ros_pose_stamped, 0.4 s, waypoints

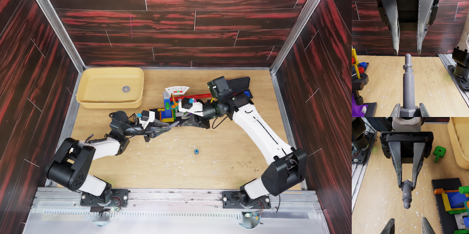R 254 -38 255, -4 81 -59, 100 4 -2, 29. L 248 38 208, 6 -100 0, -100 -6 2, 20. Camera -137 -15 981, 49 2 -87, 2 -100 -1
right_pose: {position: {x: 0.2541, y: -0.0376, z: 0.2546}, orientation: {x: -0.620, y: -0.639, z: -0.310, w: 0.333}}
right_gripper: {position: 0.0286}
left_pose: {position: {x: 0.2481, y: 0.0378, z: 0.2076}, orientation: {x: 0.519, y: -0.478, z: 0.510, w: 0.492}}
left_gripper: {position: 0.0203}

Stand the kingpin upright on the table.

right_pose: {position: {x: 0.2517, y: -0.0117, z: 0.2426}, orientation: {x: -0.617, y: -0.639, z: -0.311, w: 0.338}}
right_gripper: {position: 0.0275}
left_pose: {position: {x: 0.2490, y: 0.0374, z: 0.2073}, orientation: {x: 0.521, y: -0.477, z: 0.509, w: 0.491}}
left_gripper: {position: 0.0000}
